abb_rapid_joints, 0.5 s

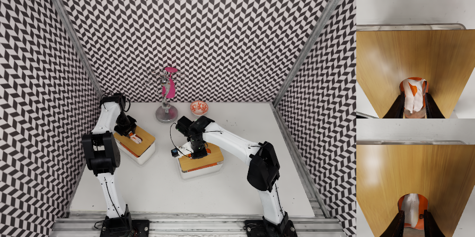R joints 47 120 110 -76 5 -58, 295 -6 118, 9 -3 -100, 96 26 8, 28. L joints 6 120 110 -78 7 -46, 412 328 117, 3 -12 -99, 78 -61 10, 28. Camera -118 69 890, 63 1 -77, 0 -100 -1
T_ROB_R: MoveAbsJ [47.4,120.2,109.9,-76.3,4.9,-57.7], vmax, fine, tool0;
T_ROB_R: g_MoveTo 27.8;
T_ROB_L: MoveAbsJ [5.8,120.2,109.9,-77.8,6.9,-45.9], vmax, fine, tool0;
T_ROB_L: g_MoveTo 27.9;

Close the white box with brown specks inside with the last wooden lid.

T_ROB_R: MoveAbsJ [47.5,120.1,108.9,-75.8,4.7,-57.7], vmax, fine, tool0;
T_ROB_R: g_MoveTo 37.1;
T_ROB_L: MoveAbsJ [6.1,120.4,109.5,-78.3,6.8,-45.7], vmax, fine, tool0;
T_ROB_L: g_MoveTo 36.9;
